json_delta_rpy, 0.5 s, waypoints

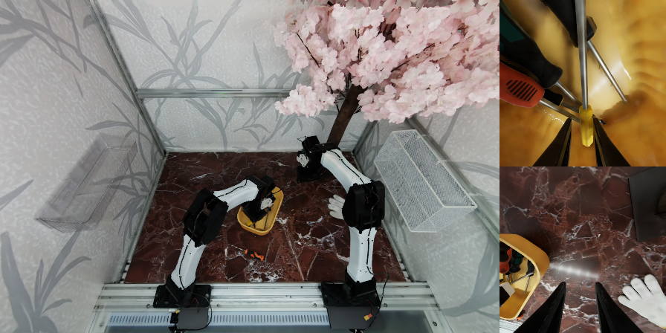R 445 -190 122, 15 13 -98, 20 -98 -10, 39. L 297 47 36, -5 4 -100, -80 -60 2, 30. Camera -115 59 900, 64 0 -77, 0 -100 0

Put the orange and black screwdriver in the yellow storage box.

{"right": {"position": {"x": 0.2, "y": 0.0, "z": 0.0}, "rotation": {"roll": -0.1, "pitch": -0.1, "yaw": -0.1}}, "left": {"position": {"x": -11.8, "y": -1.5, "z": 62.3}, "rotation": {"roll": -1.5, "pitch": 0.1, "yaw": -6.2}, "grip": 0.32}}
